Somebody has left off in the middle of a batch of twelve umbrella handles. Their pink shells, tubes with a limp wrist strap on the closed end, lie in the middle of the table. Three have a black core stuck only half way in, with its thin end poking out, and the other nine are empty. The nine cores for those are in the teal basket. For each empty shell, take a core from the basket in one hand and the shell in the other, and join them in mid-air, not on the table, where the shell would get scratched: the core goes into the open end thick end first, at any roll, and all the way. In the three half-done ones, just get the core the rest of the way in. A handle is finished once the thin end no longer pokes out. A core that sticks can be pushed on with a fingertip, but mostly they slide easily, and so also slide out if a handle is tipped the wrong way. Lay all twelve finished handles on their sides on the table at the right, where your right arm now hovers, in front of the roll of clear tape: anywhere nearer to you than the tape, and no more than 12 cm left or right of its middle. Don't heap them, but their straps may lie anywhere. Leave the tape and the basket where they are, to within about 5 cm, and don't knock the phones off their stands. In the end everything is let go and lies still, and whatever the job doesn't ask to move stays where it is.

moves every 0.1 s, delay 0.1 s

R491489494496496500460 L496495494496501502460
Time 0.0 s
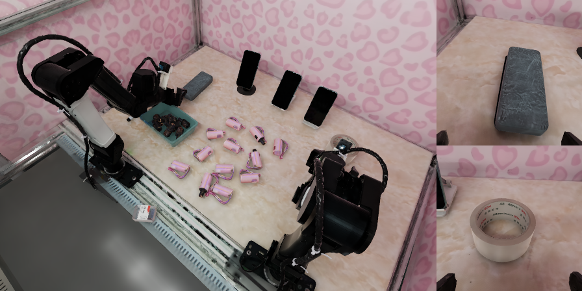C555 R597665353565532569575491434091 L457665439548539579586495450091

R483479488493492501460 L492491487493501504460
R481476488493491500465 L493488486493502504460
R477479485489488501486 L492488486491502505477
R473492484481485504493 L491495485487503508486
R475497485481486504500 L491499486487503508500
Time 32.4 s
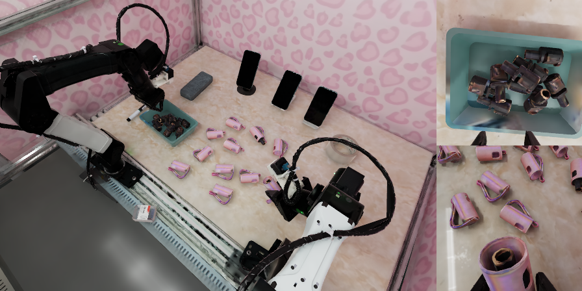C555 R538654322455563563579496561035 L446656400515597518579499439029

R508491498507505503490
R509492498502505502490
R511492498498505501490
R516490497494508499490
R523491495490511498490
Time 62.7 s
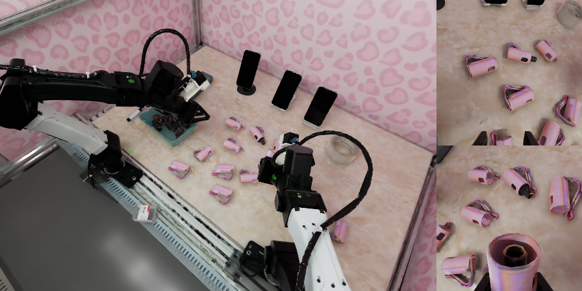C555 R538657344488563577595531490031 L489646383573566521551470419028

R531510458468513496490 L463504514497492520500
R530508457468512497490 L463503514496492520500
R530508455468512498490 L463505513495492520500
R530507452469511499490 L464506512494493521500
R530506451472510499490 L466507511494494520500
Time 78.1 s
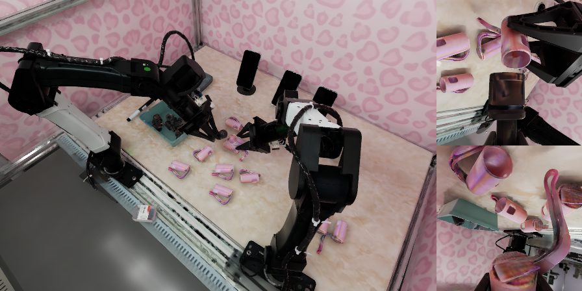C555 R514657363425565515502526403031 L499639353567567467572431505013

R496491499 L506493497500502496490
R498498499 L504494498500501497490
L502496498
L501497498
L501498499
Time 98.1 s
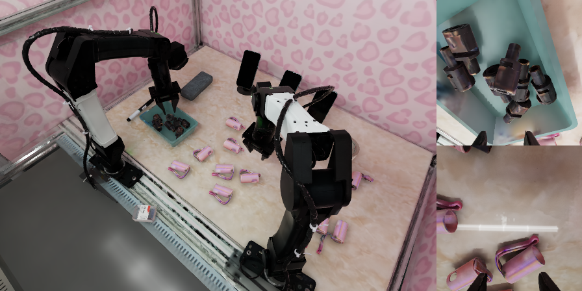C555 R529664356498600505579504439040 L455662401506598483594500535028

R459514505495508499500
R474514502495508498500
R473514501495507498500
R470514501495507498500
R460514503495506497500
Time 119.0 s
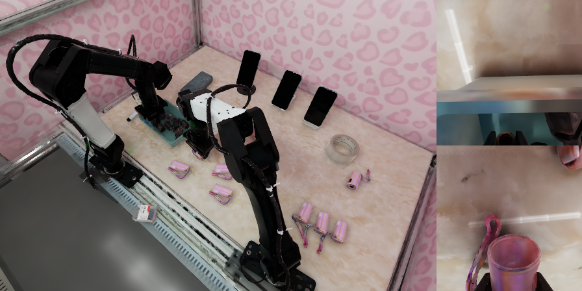C555 R485677367499600501573501431031 L440675403501600500572499570013

R508462494510493510490 L521441494510512490490
R511469495512492511490 L528454488509515490490
R509483497510493509490 L524472488506512493490
R508490502513492509490 L530478491507513491490
R509493503515491510490 L537478494510513488490
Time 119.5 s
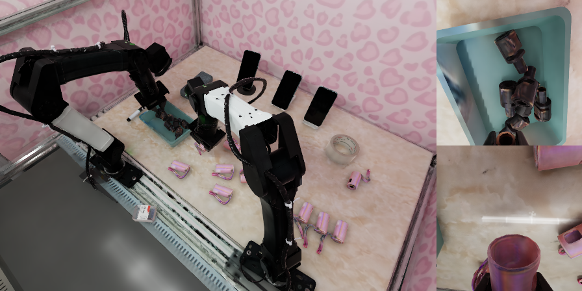C555 R489664365489599512576516437031 L448660400512599509580484558013

R507495503512493508490 L532480498510510489490
R508491507516493509490 L536479500512511487490
R507491509520491510490 L538480501513512485490
R512496504521490509490 L545479498515515483490
R513493507523489509490 L547479497515516482490
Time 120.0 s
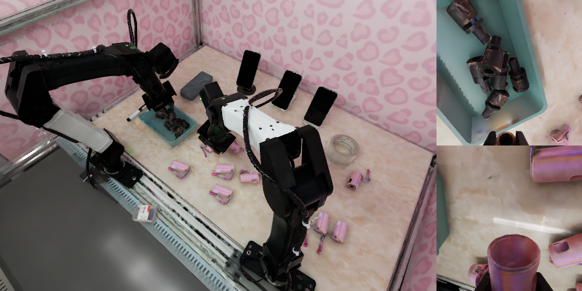C555 R495663362479595524578531446031 L459656396526595516586470541013

R511491512526489509490 L547478498515516481490
R510493512527488508490 L548478499516516480490
R509493511528488506490 L548476499516517479490
R508492512529488505490 L550474498516518479490
R508490513530488504490 L551472499517518478490
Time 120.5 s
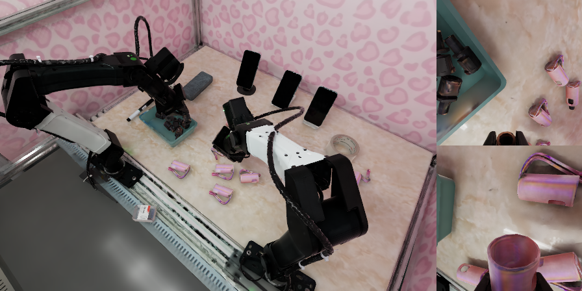C555 R503663361469585543580547464031 L473653392545587521585451518013

R509488513530489504490 L552471498517519477490
R510487513531489502490 L552470497517519476490
R510486512531489501490 L553467496517519476490
R510485511532489500490 L555466495517519475490
R511484511532490499490 L557466494516519475490
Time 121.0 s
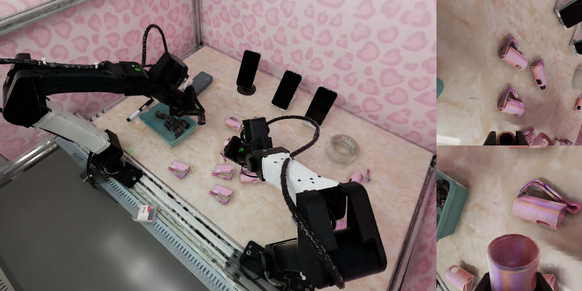C555 R510665361463570561582555486031 L487649389566573520575434493013

R512484510533490498490 L558466493516519475490
R512482511533491497490 L559464492516519474490
R511482512532491496490 L560463491516519474490
R509480514531491495490 L556463491515517475490
R506481514527492495490 L549464491513515477490
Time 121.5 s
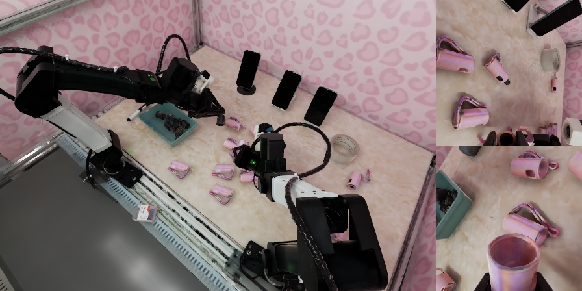C555 R518665362460550577585552509031 L507647386583555511555423468013

R500486513523493496490 L542468492512512479490
R495489511519494497490 L537471494510509480490
R494491510517495497490 L533475495509507482490
R494491509515496498490 L528477495508506484490
R495491507513497498490 L524479496507505486490
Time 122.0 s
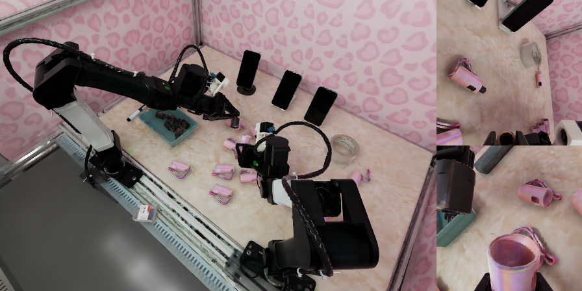C555 R519664366459540582586546521031 L517646383589544506543420459013

R495492505511497499490 L521480496506505487490
R496493504510498499490 L519481496506505488490
R496496503509498499490 L518482495506504489490
R496497502508498498490 L518483495506504489490
R495497501508498499490 L516483495505504490490
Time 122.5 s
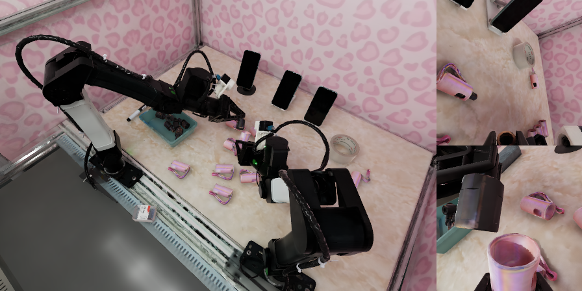C555 R519663369459535584587543525031 L521647382591540504538419456013

R496496500507498499490 L513482498505503490490
R496496499506498499490 L511481498504503491490
R496495499506498499490 L510481498504503492490
R496496498505498500490 L509482498504503492490
R496496498505499500490 L509483498504502492490
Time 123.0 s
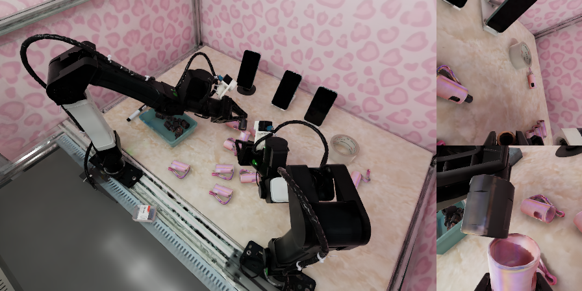C555 R519663369459533585587542526031 L522647382592538503536418455013

R496497499504499500490 L509484498504502493490
R497497500503499500490 L507486499503501494490
R499496501 L505490500502501496490
R500497500 L503492501
L502495501
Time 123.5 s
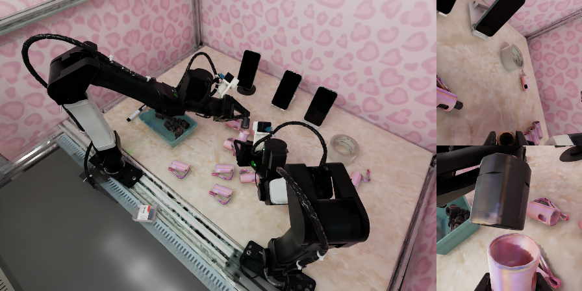C555 R517662369458530585587541529031 L524644381594533503530418451013

L501496501
L501497501
hold
hold
hold
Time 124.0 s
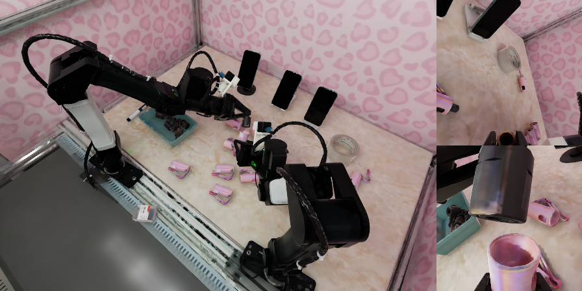C555 R517662369458530585587541529031 L525642382595532503529418451013

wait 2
L500508497498499501490
L501514494497499501490
L500519493497499501490
L497521494497498501490
L493522497498498501490
L492520500498498500490
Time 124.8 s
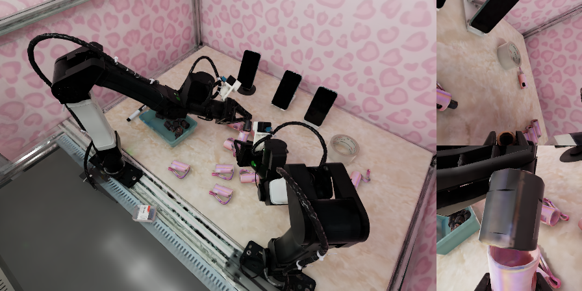C555 R517662369458530585587541529031 L525646379595532501528417451013

L493518503
L493516505
L493515505501498501490
R500497502 L493514505504500502490
R500497501 L494512503511502502490
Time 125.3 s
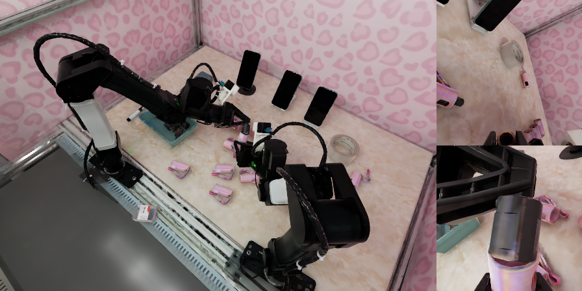C555 R518663369458531585587541528031 L524649379595531501527417451013

R500497501 L494510501516504502490
R500498501 L495509499521505503490
R500498501 L495509497524506504490
R500498501 L495509495526506504490
R500497501 L494508495528505505490
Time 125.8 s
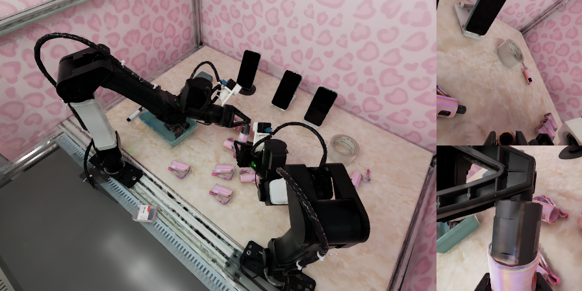C555 R518663368458531585587541528031 L525648378596529499521429433013

R500496502 L494508494525504505490
R499496502 L494508494522503505490
R499496501 L493509493519503505490
R499496501 L493509495513501505490
R498496501 L493510494510500504490
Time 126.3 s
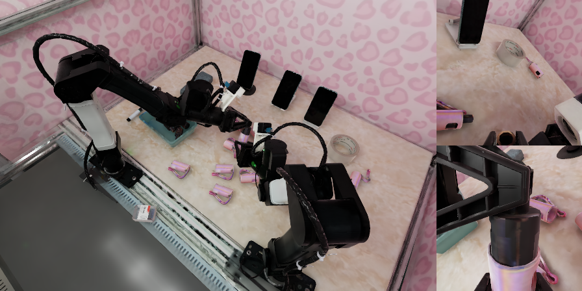C555 R518663369459532585587541527031 L526647376596529501516450415013

R498497501 L493511492508500504490
R498497501 L493512493506500504490
R498497501 L492511494503500504490
R497498500 L492511496501500504490
R497498500 L492511496500500504490
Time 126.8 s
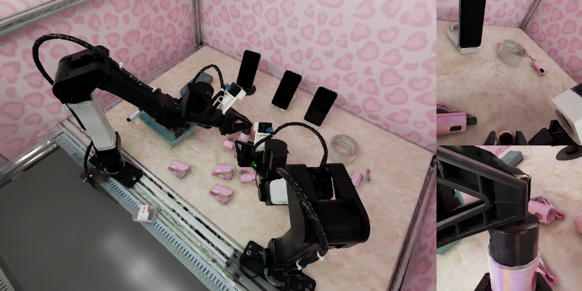C555 R518663369459531586587541527031 L526647375595530503516457411013

R497498500 L492511496500500504490
R497498500 L492511496500500504490
R498499500 L493510496500500503490
L496507498
L498504501
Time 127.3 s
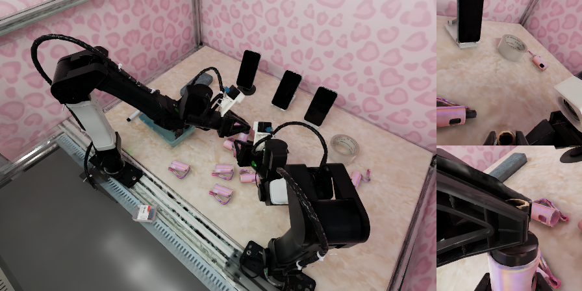C555 R518662369457529585586541529031 L524649373595532502516458411013

R501503501 L499501503
R501503500 L499501503
R501502501 L499501502
R501502500 L499501502
R501502501 L499501502
R501502501 L499501502
R502502501 L500501502
R502502501
R502502501
R501502500
R501502500
R501502500
R501502500
R501502500
R501502500
hold
R501502500
L499497501500500500516
L497494502500500500516
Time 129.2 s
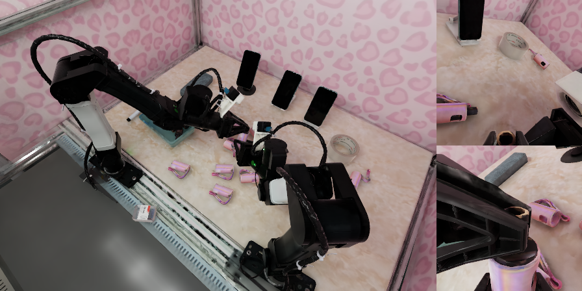C555 R517662369457530585586541529031 L524650373594533502517458411014

L486484505499499501514
L477472506499499501500
L476470506
R506500489 L471481507495497505500
R510499478499501500490 L466498508490494512500
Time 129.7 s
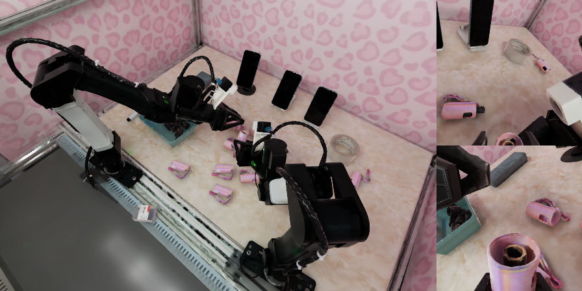C555 R517662369457530585586541529031 L518642376594533506521458411028

R518499466493505498490 L462508509486491517500
R523499458486508497490 L462508510484489517500
R525504459480510496490 L466508510484488517500
R527517459473512496490 L469506512484487517500
R528531460466513496490 L471504512484486516500
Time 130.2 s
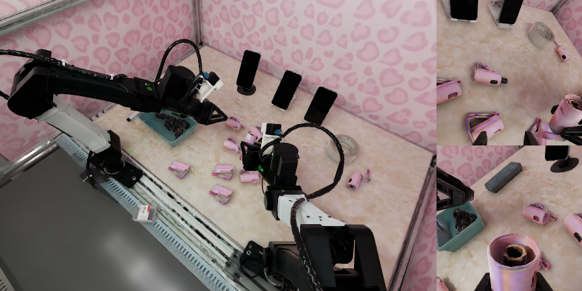C555 R524653358464534587589540521031 L503645381583555512543453423028

R528531462465513496490 L471503511484485515500
R527526462466513496490 L471503510483485514500
R526522461468513496490 L471502509483484514500
R525520460468513496490 L472501509484484513500
R525517460469512496490 L473501508484483513500
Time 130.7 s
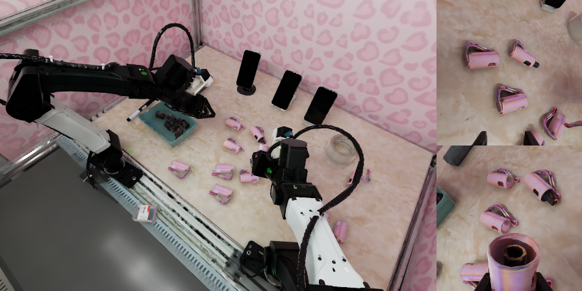C555 R532656349477560577592539497031 L493648386569571516564452440028

R524514460470512496490 L473503508484483513500
R524513460470512496490 L473504508483483514500
R523513458470511496490 L473506508483482514500
R523513458470511496490 L473506508483482514500
R526511453472511495490 L472506507483482514500
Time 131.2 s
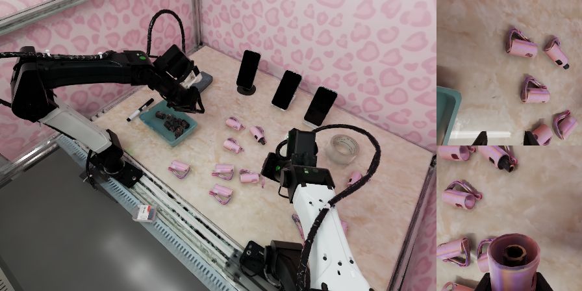C555 R541657339492583556592528472031 L482650391550585515584457466028

R529509450473512493490 L472505507483482514500
R531513447473512492490 L472504506483482513500
R530518446473511493490 L472504505483482513500
R523531453472509495490 L472504504483483512500
R516540460473508497490 L473504503483483512500
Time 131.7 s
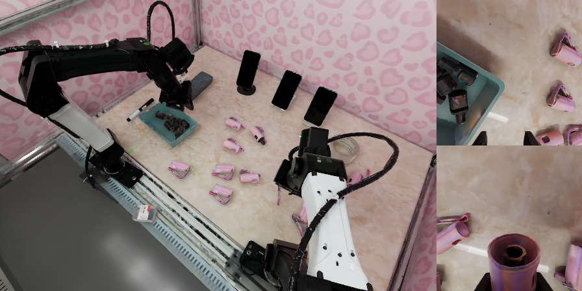C555 R552660328504594535588513454031 L473652396533594510594468490028

R508536470478505498490 L480503499486487509500
R504537474481504501490 L480503499486487509500
R502535481485503503490 L477503501485485509500
R501533485487502504490 L474505505484483510500
R500529485489502504490 L474507504485484510500
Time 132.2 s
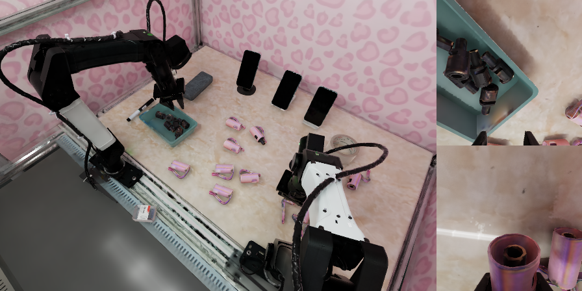C555 R555674322505599511586501449031 L462655400517599500598483514028

R499520487492501504490 L479506499486487508500
R498515487493501503490 L486507496488490506500
R497513486493501503490 L492508495490491505500
R495512484493501504490 L496508495491492504500
R495511483492501504490 L497508496492492503500
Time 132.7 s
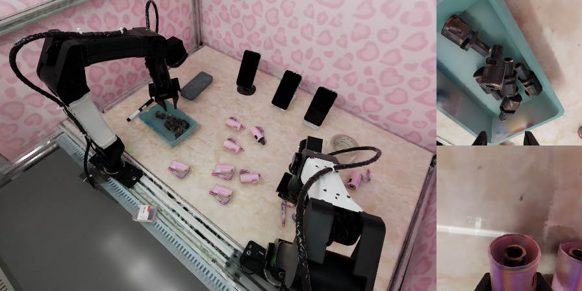C555 R556678323505600509586500449031 L457659402509599492596493526028

R495511483492501504490 L497507496493492502500
R495511482492501504490 L496507496493493502500
R495510482493501504490 L497508495493493503500
R495509482493501504490 L497509495492494503500
R494508481493501504490 L498507494493495502500
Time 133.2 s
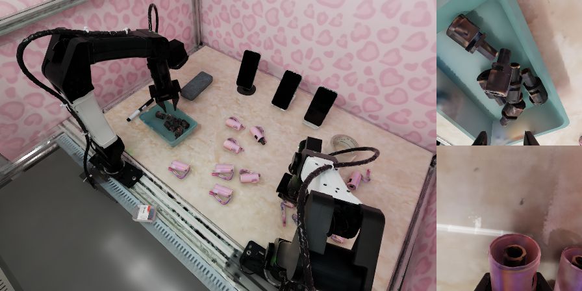C555 R556680323504600507586500449031 L456661402507599489595497531028

R494508481493501504490 L498504494494495501500
R494507481493501503490 L499501494495496500500
R494507481493501503490 L499501494495496500500
R494505483493501503490 L499501494496497500500
R496503488495501503490 L499501494496497500500
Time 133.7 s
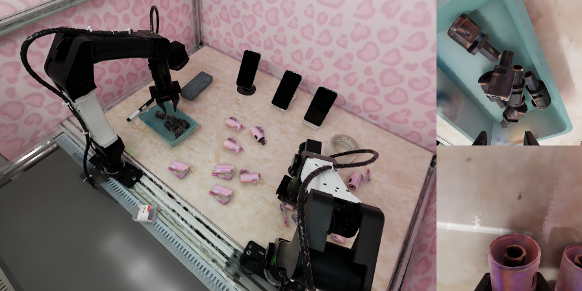C555 R556681321503600505586500448031 L455662403505599488595499533028

R497501493497501502490 L499501494496497500500
R498501496 L498501494496498501500
R499500498 L498501495497499501500
L498501496
L499500498
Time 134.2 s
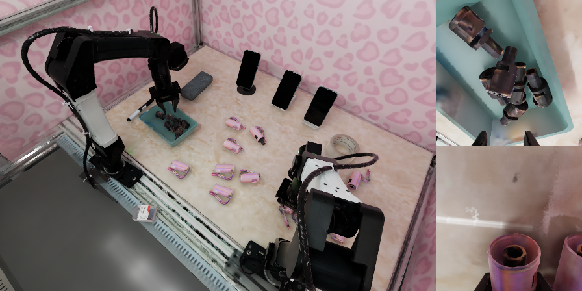C555 R555682318501600501585500448031 L455663401506599485594500535028

hold
hold
hold
hold
R500498501500500500514
R500496501500500500509
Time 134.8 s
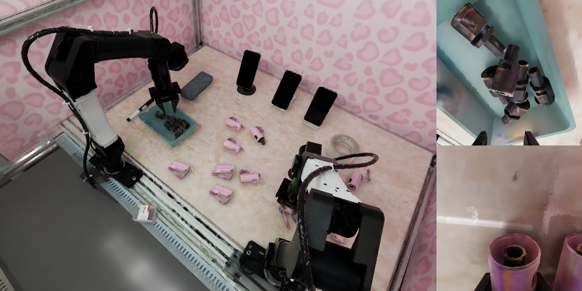C555 R555682318501600501585500448031 L455663401506599484594500535028

R500478501500499500508
R499461502
R488449509502491499500
R477447513502483499500
R464464511499478500500
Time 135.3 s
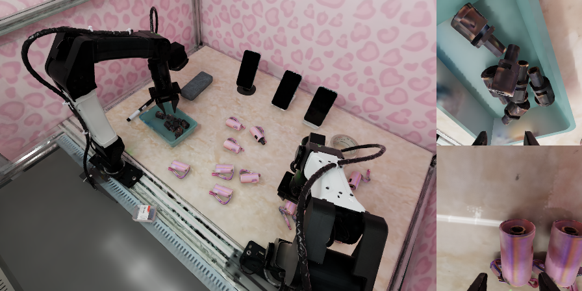C555 R554672321501600502587500451040 L455663401506599484594500535028

R460480509497477500500
R471492505497484500500
R473496508498485499500
R471496514501483499500
R465495520502479499500
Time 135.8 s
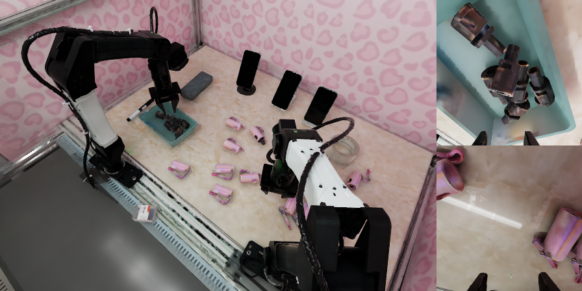C555 R540666324500600499597499478040 L455663401506599484594500535028

R463495522503478500500
R465495523503478500500
R465495523503477500500
R465496523504475500500
R464496523504474501500
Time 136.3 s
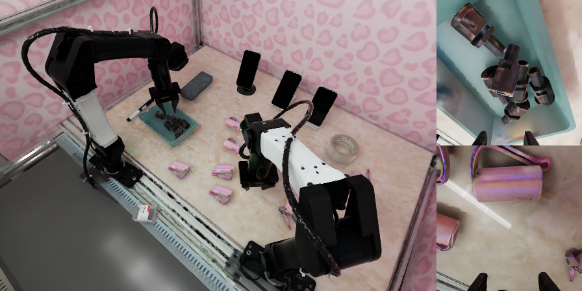C555 R524666329501600497599499510040 L455663401506599484594500535028

R465496523504474501500
R464496523504474501500
R463496523503474501500
R463496522503473501500
R462496522503473501500
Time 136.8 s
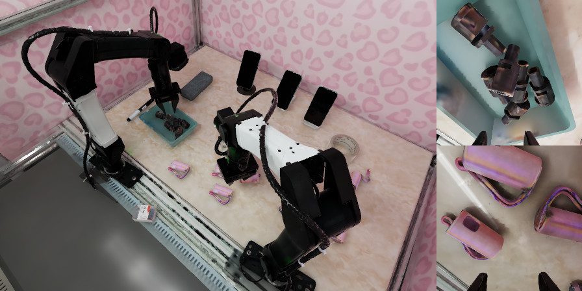C555 R512667335501600497592500538040 L455663401506599484594500535028

R462497520503473501500
R461497520503472501500
R460498520502472501500
R459498521502472501500
R458498520502472500500
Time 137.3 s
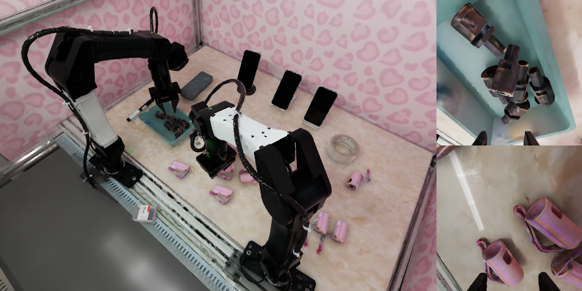C555 R497667342501600499575500566040 L455663401506599484594500535028

R458498518501473500500
R460498516501475500500
R468498512500480499500
R474498509500483499500
R479498507500486499500
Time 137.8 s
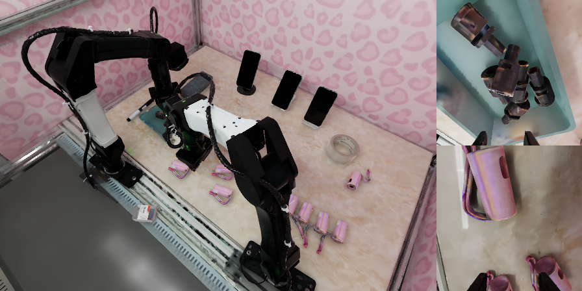C555 R481668349500600500553500585040 L455663401506599484594500535028

R481498506500489499500
R484499506500490499500
R485499505500492499500
R487499504500493499500
R488499503500493499500
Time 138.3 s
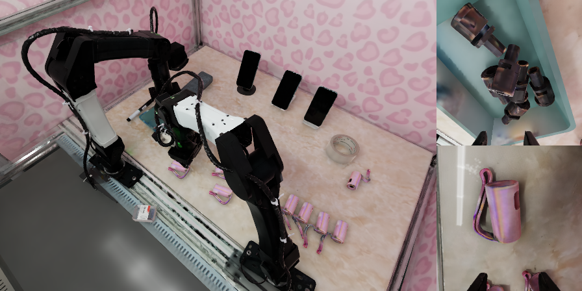C555 R475668352500600500543500590040 L455663401506599484594500535028

R488499503500494499500
R488500503500494499500
R490500502500495500500
R493500501500495500500
R495499500500496500500
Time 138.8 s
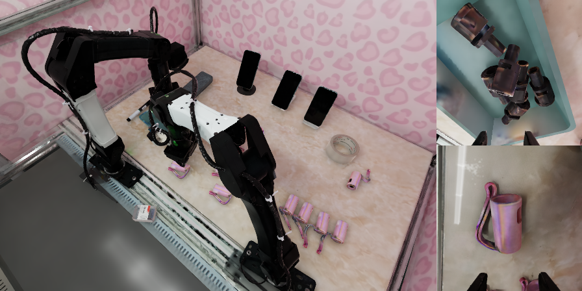C555 R473668353500600499538501592040 L455663401506599484594500535028

R495499500
R494499500
R494499501
R495499500
R497500499
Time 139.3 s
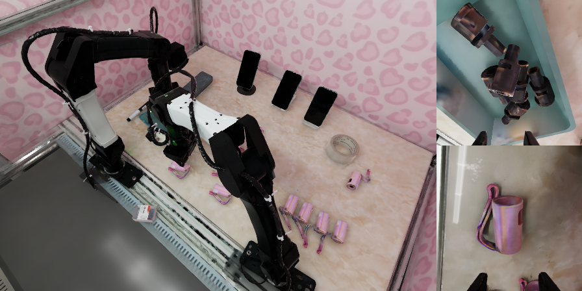C555 R471668354500600499536501593040 L455663401506599484594500535028

hold
hold
hold
hold
hold
L500500501
hold
hold
hold
hold
L500501500
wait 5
R496508502 L496504504501492502500
R491515502 L493507509502485503500
R491523502 L491509512503478504500
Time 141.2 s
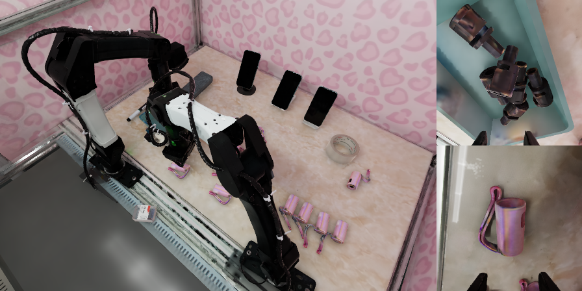C555 R471668353501600499535501593040 L455663402506599485593500537028

R492526502 L489509514503474506500
R496524502 L490509514504473506500
R499524501 L490510514505472506500
R500522500 L490512512505471506500
R501521500 L490512512505471506500
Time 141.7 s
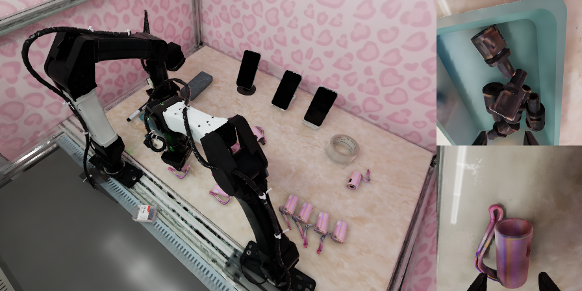C555 R469676354501600499534501594040 L453666406506599489579502562028

R501519500 L491512512505470506500
R502518499 L492513512506470506500
R502514499 L492516511506470505500
R502511498 L492519510506470505500
R502508498 L493520508504477504500
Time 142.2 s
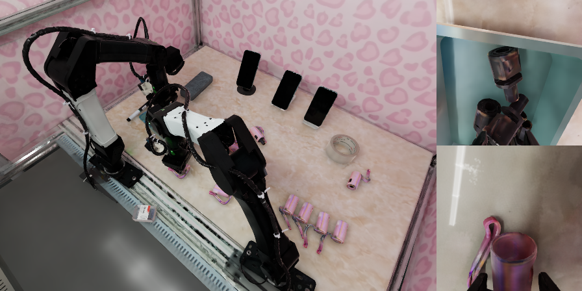C555 R468680354500600499534500594040 L451671408503600496554502584028

R503507497 L495519508504485503500
R504507497 L497517507503491502500
R504507496 L497515506503494502500
R503506497 L496513504501496502500
R502503499 L496516503501497502500
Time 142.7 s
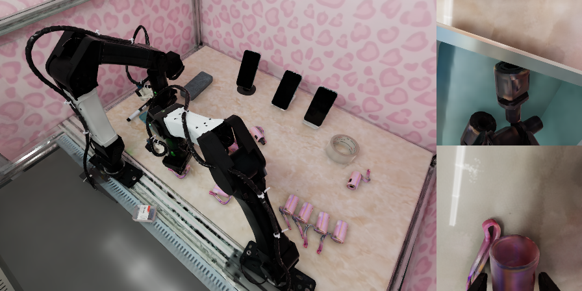C555 R469682354501600499535501594040 L450675409502600498542501591028

L497518503501498502500
L497521503501498502500
L497524503
L497523503
L497523503
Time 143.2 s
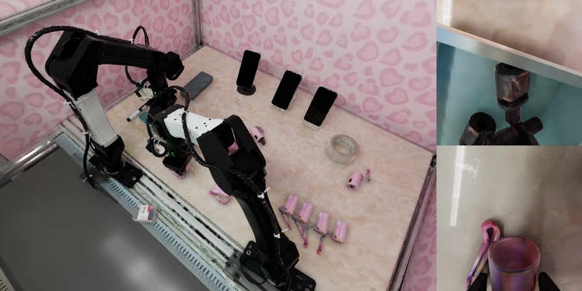C555 R469682354501600499535501594040 L450675409502600498541501591028

L497523503
L497523503
L497523502
L497523502
L497523503
L497523503
R500500500501500500461 L497522502500498502471
R500500500501500500461 L497523502500498502471
R500500500501500500470 L497522502500498502473
